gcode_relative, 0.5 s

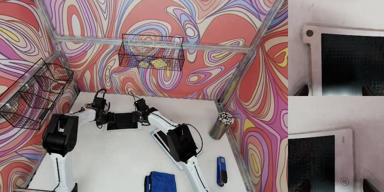R 504 50 31, 48 29 -83, 15 -96 -25, 69. L 469 248 23, 42 -16 -89, 16 -95 25, 67. Camera -86 -20 856, 70 4 -71, 8 -100 2

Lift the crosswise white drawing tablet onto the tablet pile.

T1 G91 G1 X-5.7 Y-3.1 Z-14.5 A-0.9 B1.8 C0.0 S68.7
T2 G91 G1 X0.6 Y-19.1 Z-8.5 A0.0 B1.2 C0.2 S67.1
